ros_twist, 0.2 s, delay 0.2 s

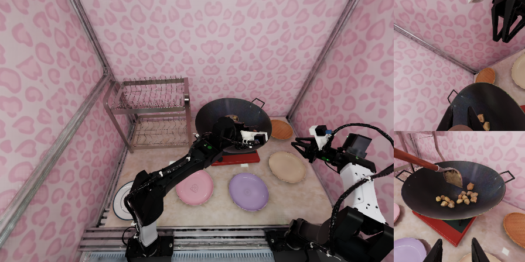R 319 -347 290, 75 59 -28, 62 -79 -2, 30. L 346 -158 359, 44 -89 -12, -56 -16 -81, 18. Camera -96 80 871, 66 0 -75, -3 -100 -3

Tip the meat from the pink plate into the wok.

right_twist: {linear: {x: 0.000, y: 0.000, z: 0.000}, angular: {x: 0.00, y: 0.00, z: 0.00}}
right_gripper: {position: 0.031}
left_twist: {linear: {x: 0.008, y: 0.006, z: -0.012}, angular: {x: 0.02, y: 0.00, z: 0.02}}
left_gripper: {position: 0.000}
